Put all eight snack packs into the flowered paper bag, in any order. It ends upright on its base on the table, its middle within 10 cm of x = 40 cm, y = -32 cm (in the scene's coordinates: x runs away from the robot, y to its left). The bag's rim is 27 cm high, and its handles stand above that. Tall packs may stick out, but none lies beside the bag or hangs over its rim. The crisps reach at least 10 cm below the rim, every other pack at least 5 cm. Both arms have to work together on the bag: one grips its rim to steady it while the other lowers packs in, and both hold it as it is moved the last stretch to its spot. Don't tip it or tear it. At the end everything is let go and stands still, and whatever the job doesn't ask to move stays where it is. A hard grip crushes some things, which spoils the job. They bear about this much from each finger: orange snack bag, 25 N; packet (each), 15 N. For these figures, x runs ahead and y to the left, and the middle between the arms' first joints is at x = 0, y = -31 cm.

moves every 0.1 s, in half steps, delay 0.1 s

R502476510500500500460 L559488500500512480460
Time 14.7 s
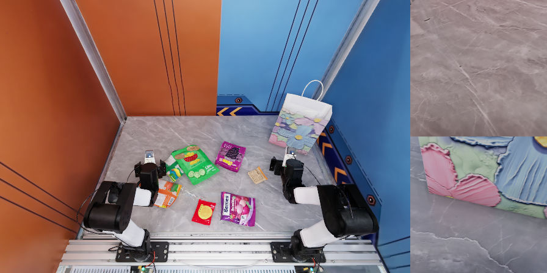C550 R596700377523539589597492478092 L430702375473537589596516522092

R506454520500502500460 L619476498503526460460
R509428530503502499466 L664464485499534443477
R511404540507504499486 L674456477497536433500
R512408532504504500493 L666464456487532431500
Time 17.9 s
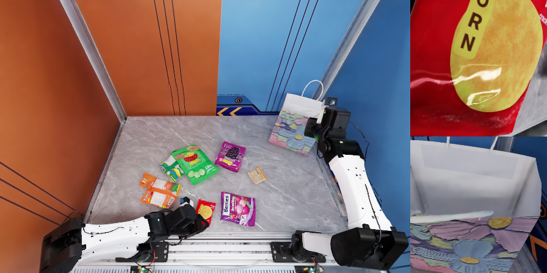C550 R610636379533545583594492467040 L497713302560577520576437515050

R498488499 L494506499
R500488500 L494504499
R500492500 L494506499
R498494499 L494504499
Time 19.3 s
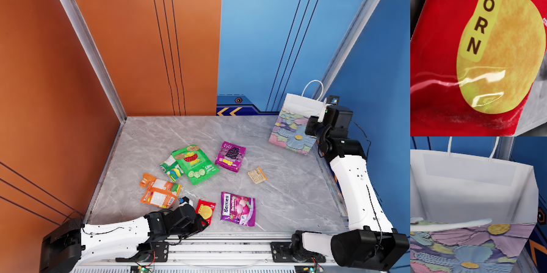C550 R610629379533542585594493467040 L496713303560577521575437517050

R513470486481500509500 L525488546503506493500
R522500501475504513500 L528486554504508495500
R527516512472506514500 L530488555504510495500
R534522522474508515500 L530488555506510496500
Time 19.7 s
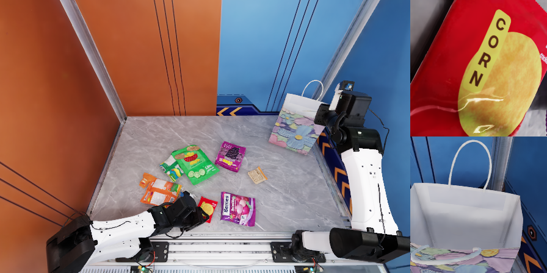C550 R612616378533542585594495466040 L498713312560577521575436519050

R538522528477510516500 L530488555506510496500
R500500500500500500500 L500500500500500500500
R500500500500500500500 L500500500
R497504492 L494502480
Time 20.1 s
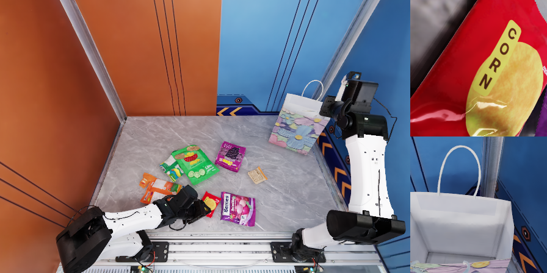C550 R614615381534544583593496464040 L499713316561577522574436520050

R505498502 L494502473
R507512505 L498502475
R507516505 L499502482
R508516506 L500502489
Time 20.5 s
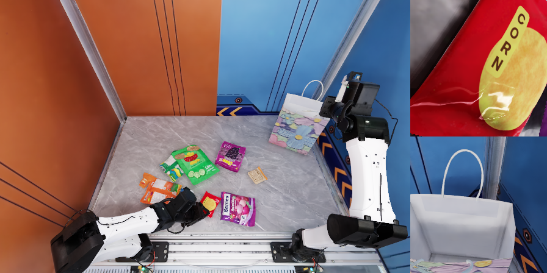C550 R614612380534542584593496464040 L498713314560576523574436520050

R508516506 L502502490
R507516505 L503502488
R504514506 L503502488
R505512504 L502502490
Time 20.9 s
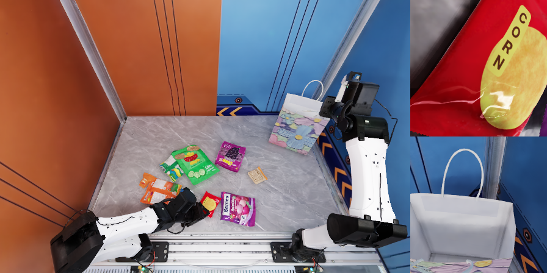C550 R614613381534543584593496464040 L498713314560576523574436520050

R504510502 L501502492
R503506499 L501502494
R502504496 L501502494
R501504498 L501502494
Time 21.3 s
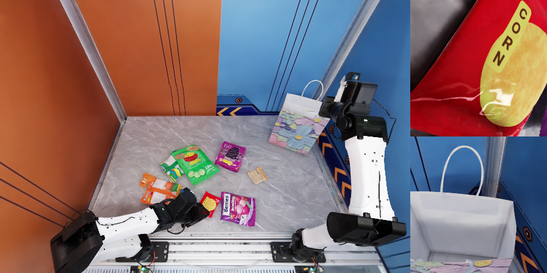C550 R615614381534544583593496464040 L498713313560577523574436520050

L500502496
L500502496
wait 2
R506504507497502501500 L502490490498506499500
R513506515494504504500 L505478483502512496500
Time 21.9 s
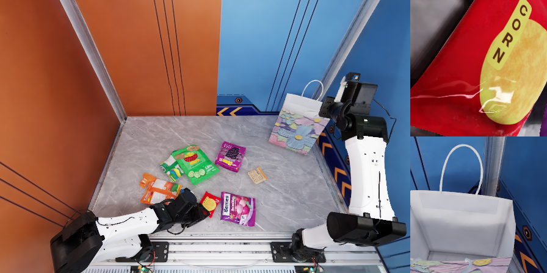C550 R615614381534544583593496464040 L498713313560577522574436520050

R521508522493506506500 L522478479502512496500
R523508528493506506500 L541476481506510496500
R522510525492506508500 L559476491508504492500
R520508524494506508500 L563478502508498492500
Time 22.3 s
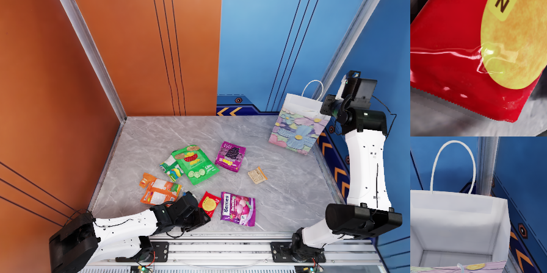C550 R619616385536549580592495461040 L501713306560578514577438515050

R519508522495506511500 L554478526510492493500
R517512521493506510500 L543480545510490491500
R517514521493506510500 L532480560510490491500
R517518521493506512500 L527480567510492491500
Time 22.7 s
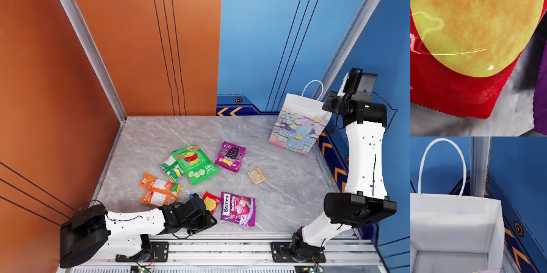C550 R623617389538552577591496458040 L506713305561578513577438515050

R500500500500500500500 L500500500500500500500
R500500500500500500500 L500500500
R495496496 L492502488
R499488497 L495502502
